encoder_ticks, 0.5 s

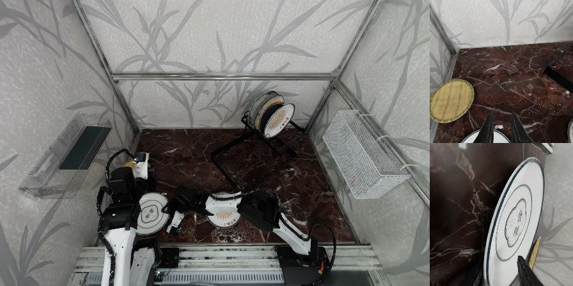R joints 68 138 92 9 -18 -102, 186 284 28, 0 82 -58, 3 57 82, 36. L joints 9 39 46 -34 13 7, 265 308 270, 89 -9 -46, -10 -100 0, 18. Camera -115 58 897, 64 0 -77, -1 -100 0
2820,3617,3094,2147,1842,892,36,2156,2490,2566,1658,2200,2123,18

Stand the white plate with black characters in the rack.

2826,3620,3097,2143,1857,890,36,2156,2490,2566,1658,2200,2123,18
